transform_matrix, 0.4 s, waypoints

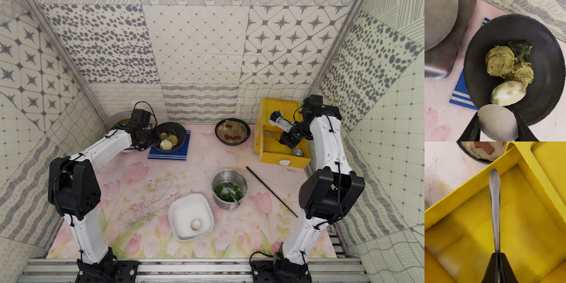R 435 -362 212, 33 20 -92, 69 -72 9, 5. L 510 213 123, 54 -6 -84, 29 -92 26, 36. Camera -46 -58 800, 63 -1 -78, 0 -100 1
right matrix: 0.645 0.687 0.333 0.435 0.665 -0.720 0.197 -0.362 0.376 0.094 -0.922 0.212; gripper: 0.005
left matrix: 0.786 0.292 0.544 0.510 0.384 -0.921 -0.061 0.213 0.484 0.257 -0.837 0.123; gripper: 0.036

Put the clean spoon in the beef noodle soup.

right matrix: 0.609 0.660 0.439 0.434 0.684 -0.718 0.130 -0.360 0.401 0.221 -0.889 0.267; gripper: 0.001
left matrix: 0.722 0.239 0.649 0.559 0.386 -0.918 -0.091 0.226 0.574 0.316 -0.755 0.136; gripper: 0.033
